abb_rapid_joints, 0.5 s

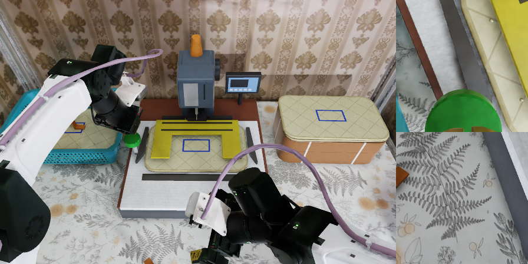R joints 41 85 50 -11 -20 -28, 247 5 126, 23 70 -68, 97 -23 9, 92. L joints -15 125 124 -68 3 8, 490 190 168, 34 -13 -93, -35 -94 1, 0. Camera 8 -4 704, 66 3 -75, 2 -100 -2
T_ROB_R: MoveAbsJ [41.2,85.1,50.1,-11.1,-20.5,-27.7], vmax, fine, tool0;
T_ROB_R: g_MoveTo 92.1;
T_ROB_L: MoveAbsJ [-15.0,125.0,124.3,-68.0,3.3,8.5], vmax, fine, tool0;
T_ROB_L: g_MoveTo 0.0;

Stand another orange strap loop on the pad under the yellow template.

T_ROB_R: MoveAbsJ [44.1,85.3,49.4,-33.5,-37.6,-59.3], vmax, fine, tool0;
T_ROB_R: g_MoveTo 93.0;
